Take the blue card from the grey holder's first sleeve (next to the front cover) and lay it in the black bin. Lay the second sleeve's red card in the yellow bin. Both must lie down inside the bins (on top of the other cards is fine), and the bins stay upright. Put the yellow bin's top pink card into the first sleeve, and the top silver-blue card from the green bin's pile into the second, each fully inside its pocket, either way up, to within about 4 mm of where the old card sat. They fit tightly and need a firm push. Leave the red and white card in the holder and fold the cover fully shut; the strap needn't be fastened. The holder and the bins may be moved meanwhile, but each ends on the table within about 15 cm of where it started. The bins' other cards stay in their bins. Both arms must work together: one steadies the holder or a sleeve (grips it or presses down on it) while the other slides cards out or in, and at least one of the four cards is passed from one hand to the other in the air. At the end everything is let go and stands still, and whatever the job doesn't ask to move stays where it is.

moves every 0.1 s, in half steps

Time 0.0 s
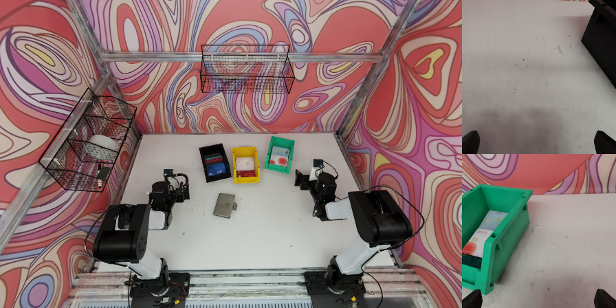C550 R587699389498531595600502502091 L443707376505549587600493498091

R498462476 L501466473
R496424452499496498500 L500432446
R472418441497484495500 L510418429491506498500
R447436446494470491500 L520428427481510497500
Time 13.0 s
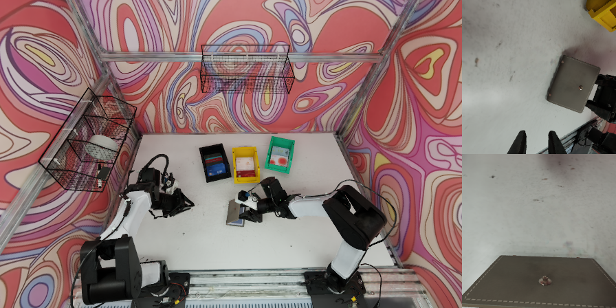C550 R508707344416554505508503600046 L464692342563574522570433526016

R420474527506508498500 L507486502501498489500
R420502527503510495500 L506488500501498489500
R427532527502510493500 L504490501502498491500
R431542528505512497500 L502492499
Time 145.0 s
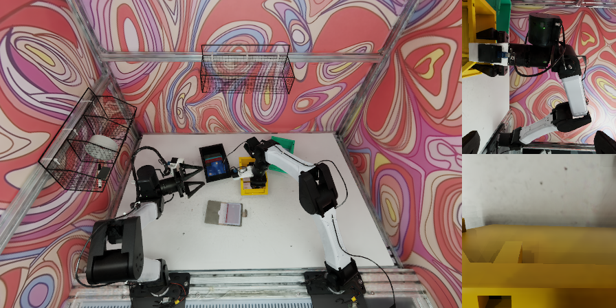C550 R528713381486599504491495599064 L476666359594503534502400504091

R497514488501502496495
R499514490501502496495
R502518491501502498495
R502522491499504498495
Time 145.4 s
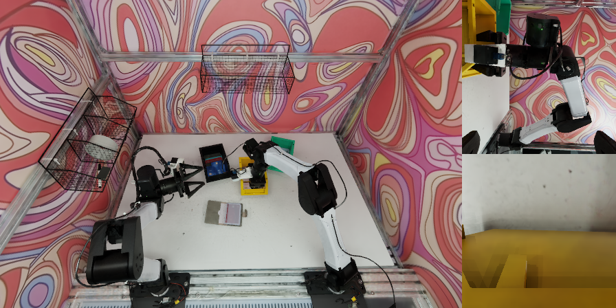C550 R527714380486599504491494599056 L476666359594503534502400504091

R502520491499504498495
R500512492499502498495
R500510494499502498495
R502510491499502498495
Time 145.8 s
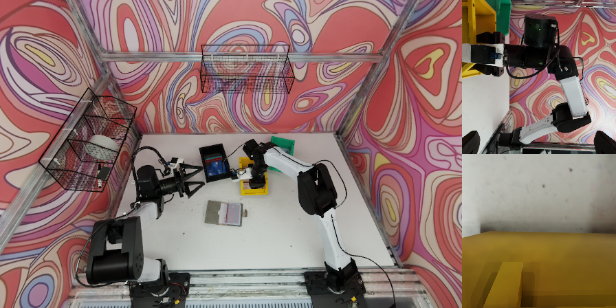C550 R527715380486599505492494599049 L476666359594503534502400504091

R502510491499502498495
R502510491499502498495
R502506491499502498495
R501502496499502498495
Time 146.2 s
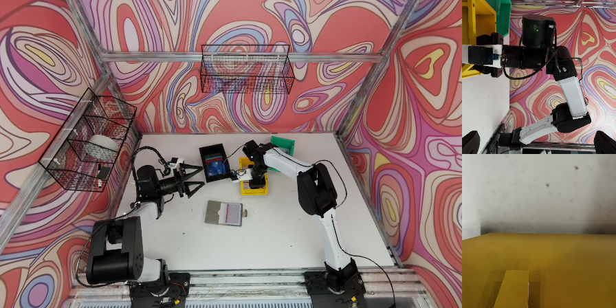C550 R528716379487599504492495600042 L476666359594503534502400504091

R501502496499500498495
R501502498500500500495
R502500499500500500495
R502500499502500499495
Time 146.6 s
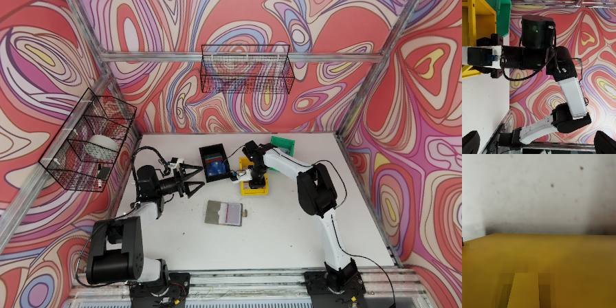C550 R528716379487599504492495600035 L476666359594503534502400504091

R501500502502500499495
R501500504502500499495
R501500504502500499495
R502500506502500501495
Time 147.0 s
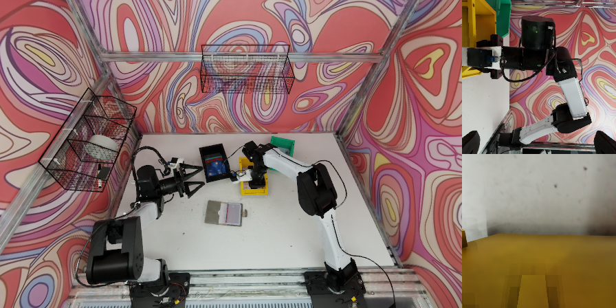C550 R527716378488599503492495600029 L476666359594503534502400504091

R502500506502500501495
R502500506502500501495
R502500506502500501495
R502500506502500501495
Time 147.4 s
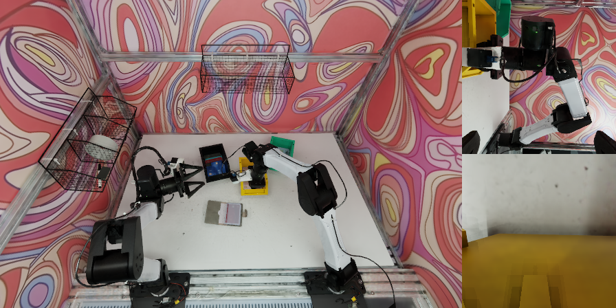C550 R528716378488599503492496600021 L476666359594503534502400504091

R502500506502500501495
R502500506502500501495
R500500506502500501495
R500500508502500501495
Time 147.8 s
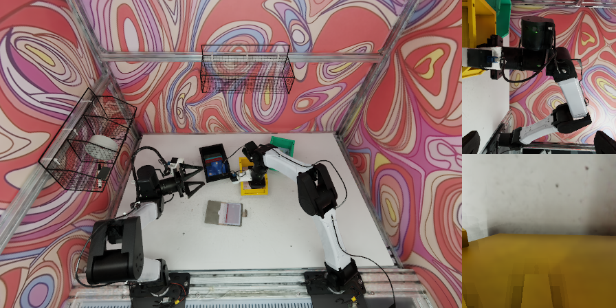C550 R528716378487599503492496600014 L476666359594503534502400504091

R500500508502500499495
R500498506502500501495
R502500506502500501495
R500500506502500501495
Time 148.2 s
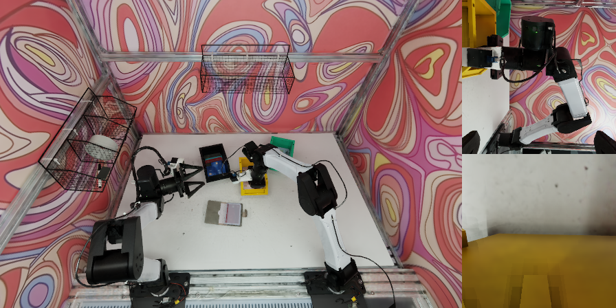C550 R528716378487599504492495600005 L476666359594503534502400504091

R500500506502500499495
R502500506
R501500504
hold
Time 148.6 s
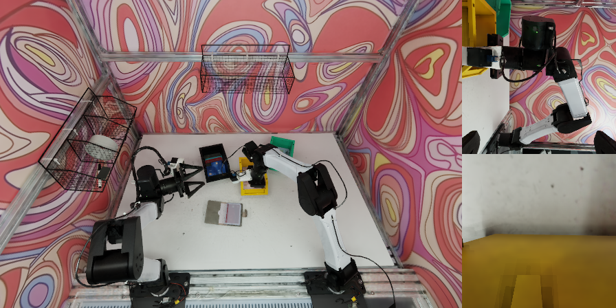C550 R527716379487599505492494600000 L476666359594503534502400504091

R502500508
R501500512
R500500516
R496500517
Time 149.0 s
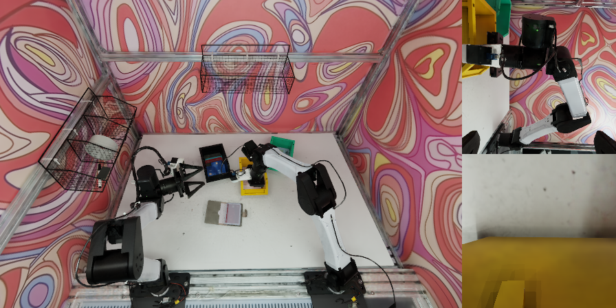C550 R527716380487599506492493599000 L476666359594503534502400504091

R500500516
R502500516
R504500515
R506500517
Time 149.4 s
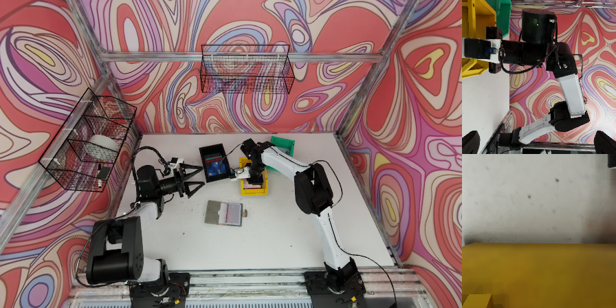C550 R525716383487599506492493599000 L476666359594503534502400504091

R508500516
R508500516
R507502513
R508502506
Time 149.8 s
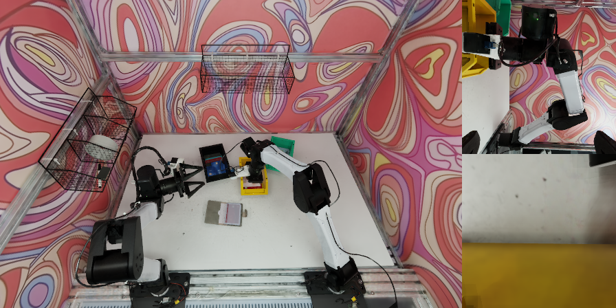C550 R525716384487599505492494599000 L476666359594503534502400504091

R508500506
R508500506
R508500506
R508500506
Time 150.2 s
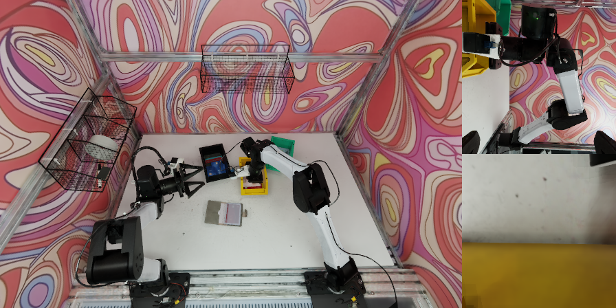C550 R526716385488599505491494599000 L476666359594503534502400504091

R508500506
R505500505
hold
hold
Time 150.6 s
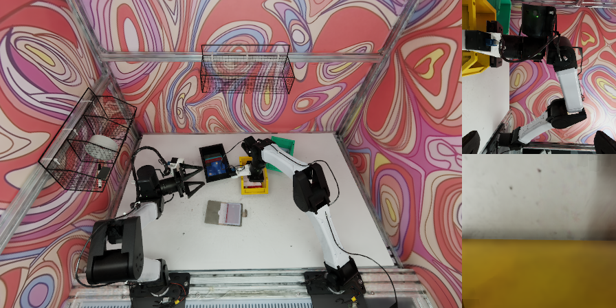C550 R527716385488599504492494599000 L476666359594503534502400504091

hold
hold
R499490496
R501480496
R507462486501500504506
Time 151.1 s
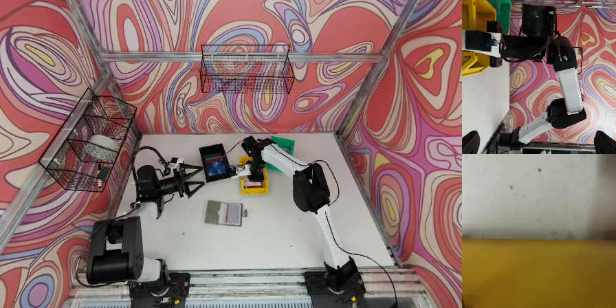C550 R527716385488599504492495600000 L476666359594503534502400504091

R511444479503500505506
R520424472505500511536
R523402469509498518535
R514410482509498520517
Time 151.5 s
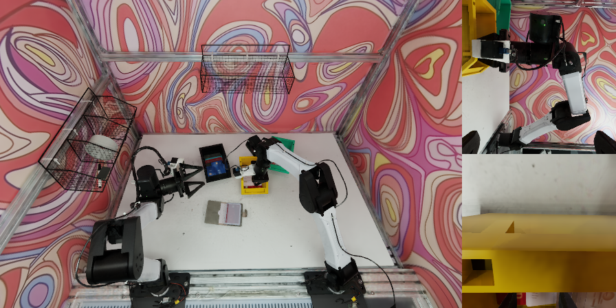C550 R531710382487599504493495600035 L476666359594503534502400504091

R500432492508498516500
R488460495505496513500
R487480489502496508500
R487480489502496508500
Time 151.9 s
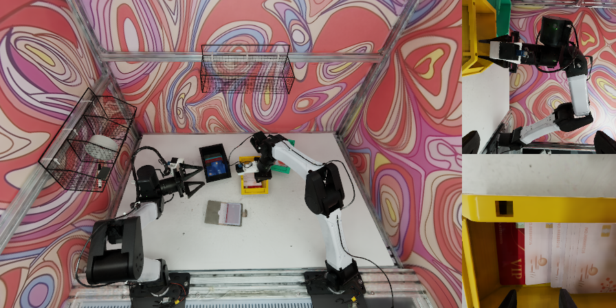C550 R532706382483598506493493599035 L476666359594503534502400504091

R487480489502498508500
R489478490503498505500
R490478494503498505500
R494480500
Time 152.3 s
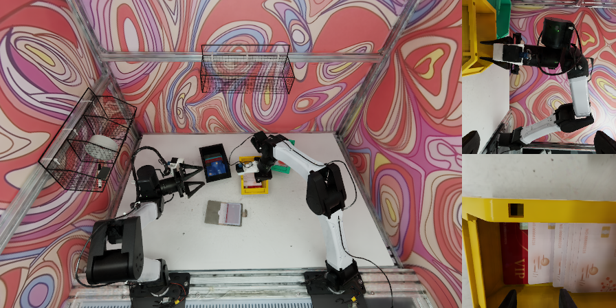C550 R532704382481598507492492599035 L476666359594503534502400504091

R496490501
hold
hold
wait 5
R490520494508504490495
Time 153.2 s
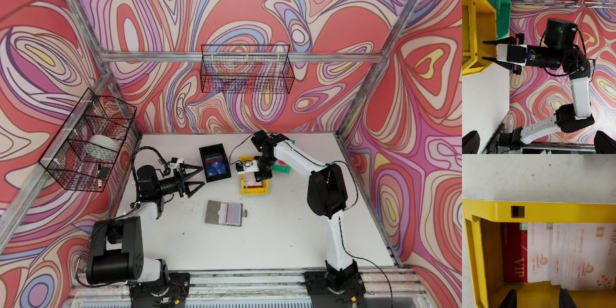C550 R531703382480598507492491599034 L476666359594503534502400504091

R480534489513508480495
R482534488513508480495
R487528497516508481495
R499522511517512485495
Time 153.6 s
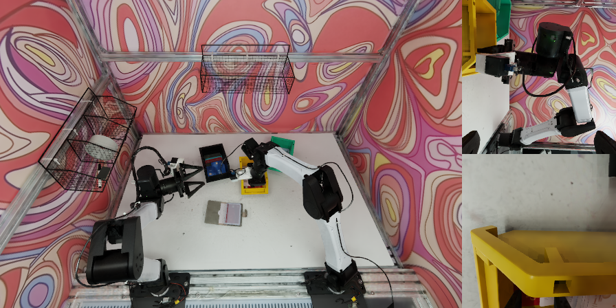C550 R526709378487599511490488599027 L476666359594503534502400504091

R507526513515512486495
R509518512511512487495
R509516510510510491495
R506518509506506492495
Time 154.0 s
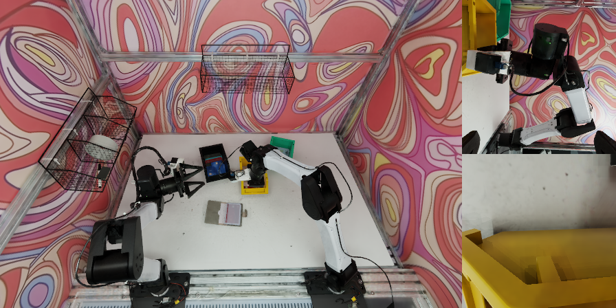C550 R527711379491598515493484598020 L476666359594503534502400504091

R508524506505506495495
R508522506505506495495
R508526506503504495500
R508526506502504493500
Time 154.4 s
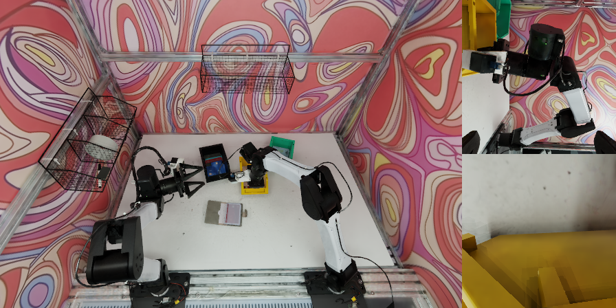C550 R527713379491598516493483598014 L476666359594503534502400504091

R508522506503504495500
R509522504500504494500
R511522501500504494500
R509520502500504494500
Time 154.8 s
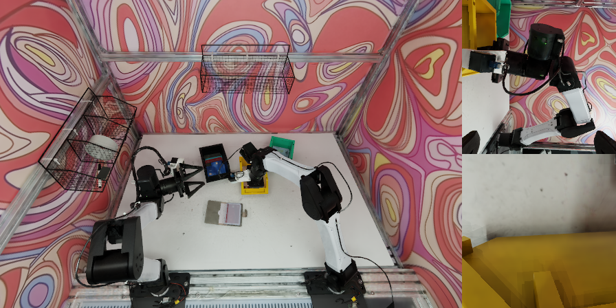C550 R526713379491598517493482598014 L476666359594503534502400504091

R509520502500504494500
R511520501500504494500
R508518500498504494500
R506516500498502494500
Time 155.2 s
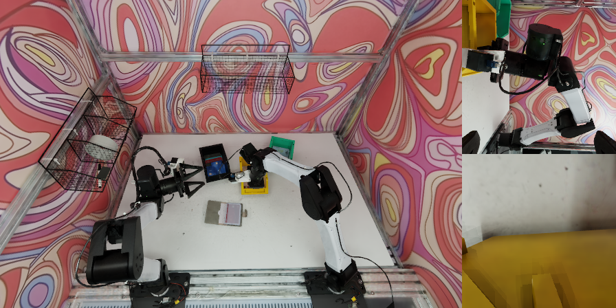C550 R527714380492598518494482598014 L476666359594503534502400504091

R504512501
R502508499
hold
hold
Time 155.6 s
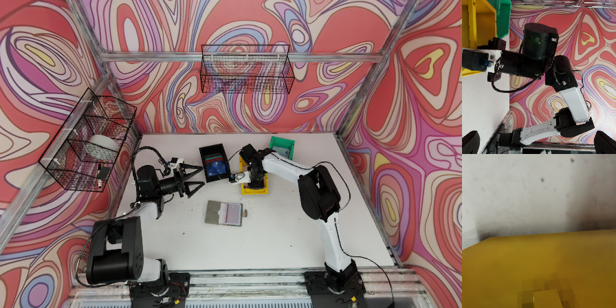C550 R528716380494598517494482598014 L476666359594503534502400504091

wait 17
R499500504
R498500509
R499500513
R501504512
R505508511
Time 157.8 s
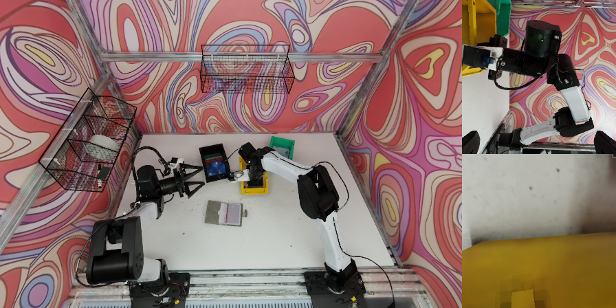C550 R527715381494598518494481598014 L476666359594503534502400504091

R507508511
R506508507
R505506503
R507504502
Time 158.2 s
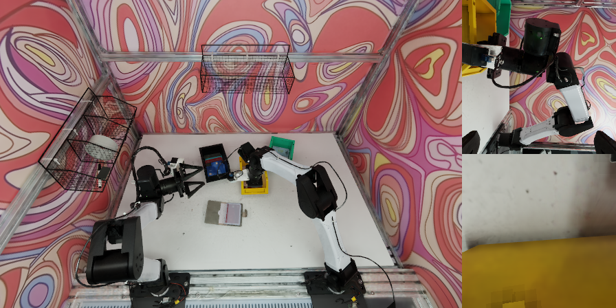C550 R526715382494598518494482598014 L476666359594503534502400504091

R507504502
R505504503
R505504503
R505502503
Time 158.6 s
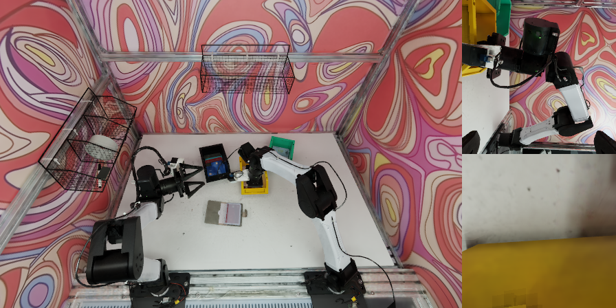C550 R527716382494598517493482598014 L476666359594503534502400504091

hold
hold
hold
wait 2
R498494499498500501500
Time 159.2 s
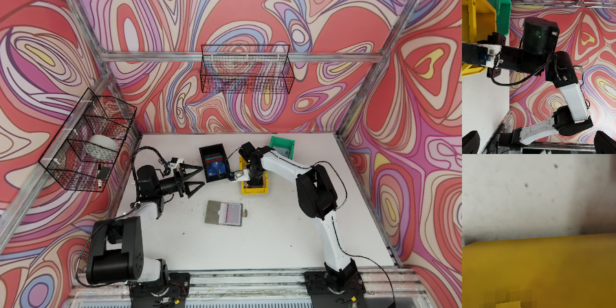C550 R527716382494598517494483598014 L476666359594503534502400504091

R499486496496500501500
R499488490492500500500
R502494483489500499500
R503502481489502499500
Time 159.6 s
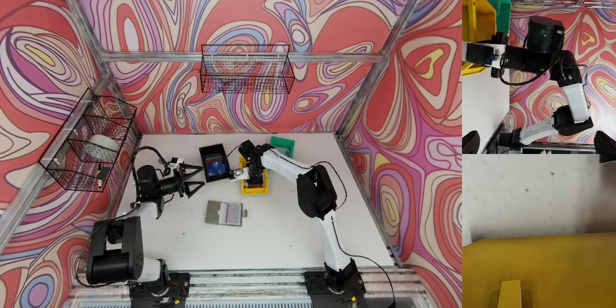C550 R526713382493599515494485599014 L476666359594503534502400504091

R506506484491502498500
R503506489
R502508493
R503512495
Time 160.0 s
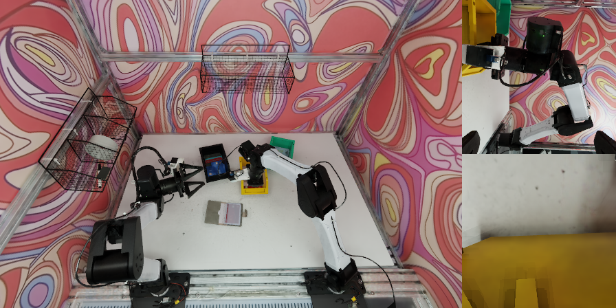C550 R527714380494599513493487599014 L476666359594503534502400504091

R501516498
R501518498
R501516498
R501514498
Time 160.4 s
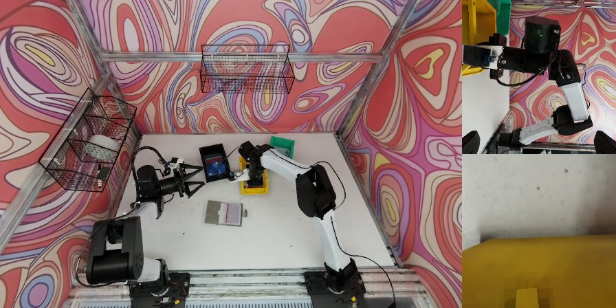C550 R527715380494599512493487599014 L476666359594503534502400504091

R501510498
R501510498
R503510497
R503510497
R503510497
R503508497
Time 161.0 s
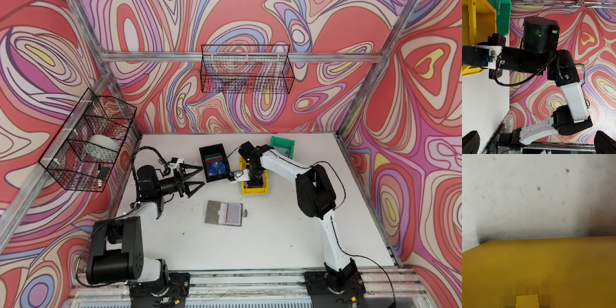C550 R527715380494599512494487599014 L476666359594503534502400504091

R501506498
R501504498
R501504498
hold
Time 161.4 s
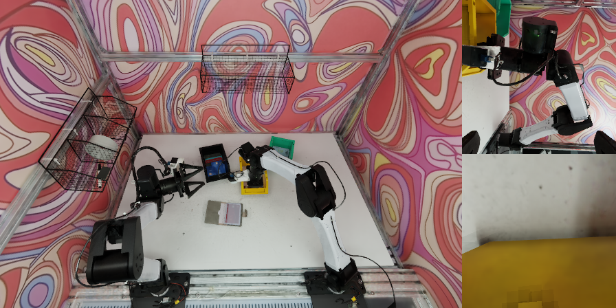C550 R527716380494599512494488599014 L476666359594503534502400504091

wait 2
R501500502502500499500
R500500506
R500498508504500499500
R499498513506500498500
R500496515508500498500
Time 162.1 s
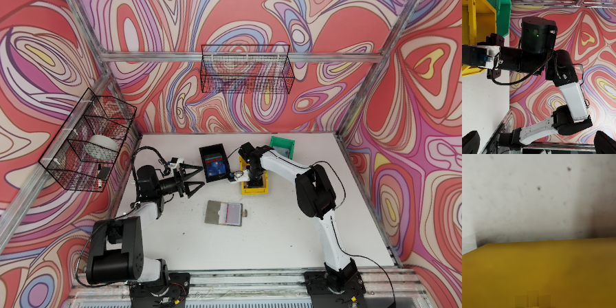C550 R527716380494599513494487599014 L476666359594503534502400504091

R500496516508500498500
R502496514508500498500
R503498512507500496500
R504498509505500497500
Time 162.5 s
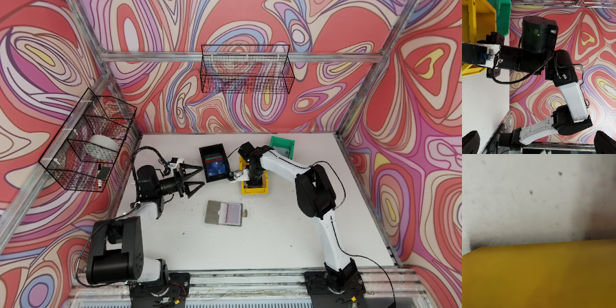C550 R526716381493599514494485599014 L476666359594503534502400504091

R506498507
R505498505
R506498507
R505498505
R503498505
R503498503
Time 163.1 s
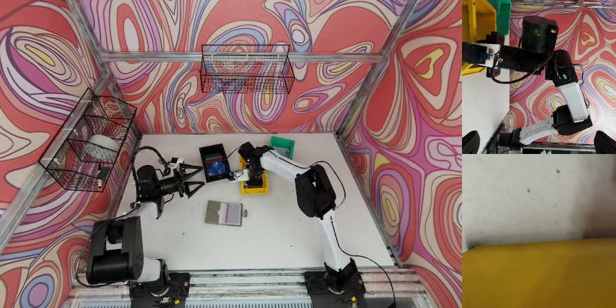C550 R526716382494599515494485599014 L476666359594503534502400504091

hold
hold
R500496506508498500500
R500492508513498501500
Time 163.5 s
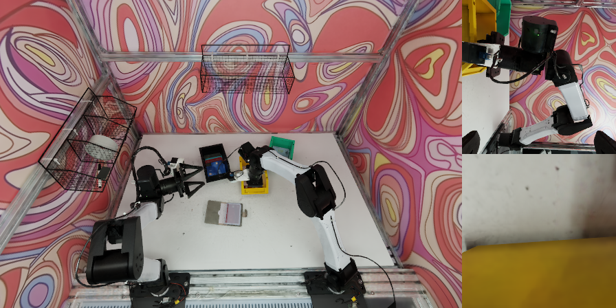C550 R527716382494599516495484599014 L476666359594503534502400504091

R498488509519498503500
R498484509525500502500
R499480511529500501500
R499476513531500500500
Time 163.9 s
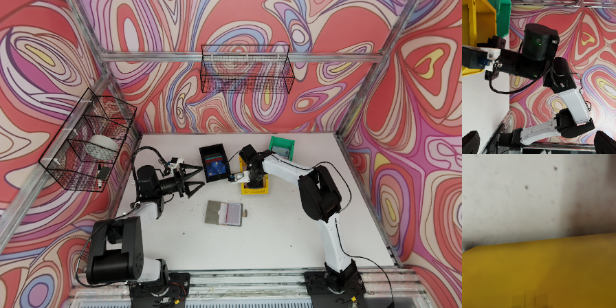C550 R527716382493597525494475597014 L476666359594503534502400504091

R497472513533500500500
R498466515533500502500
R496468516527500501500
R496470516519500503500
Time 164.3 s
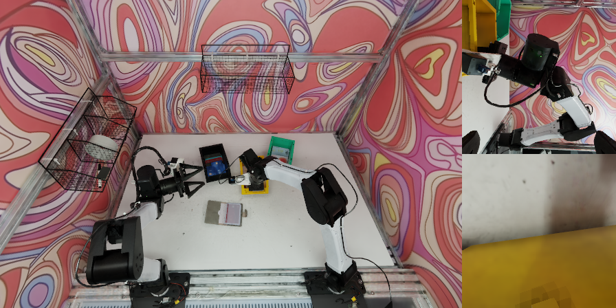C550 R528716382494594535494465593014 L476666359594503534502400504091

R493470514515500502500
R490470511511500503500
R490470509511500503500
R489470507509498504500
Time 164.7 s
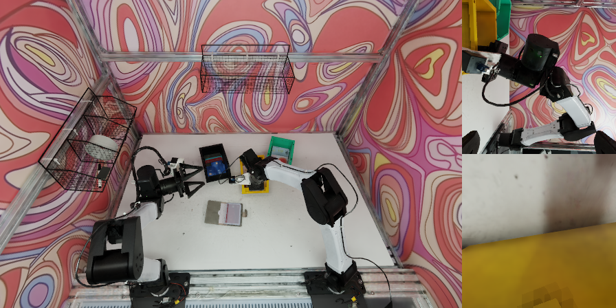C550 R528716383495593537494463593014 L476666359594503534502400504091

R491472506510498506500
R491474506508500506500
R493480506505500505500
R493490504
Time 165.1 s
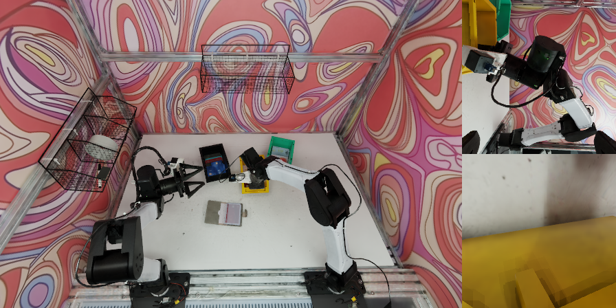C550 R528713384493591540494459591014 L476666359594503534502400504091

R494498502
R494498502
R494498502
R494498502
R496498501
R496498501
R496500499
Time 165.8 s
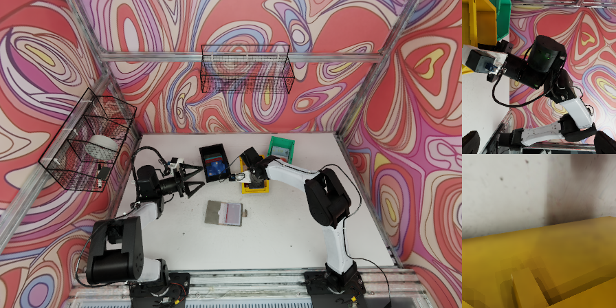C550 R528712384493591541495459591014 L476666359594503534502400504091

hold
R498502499
R498504499
R499504498
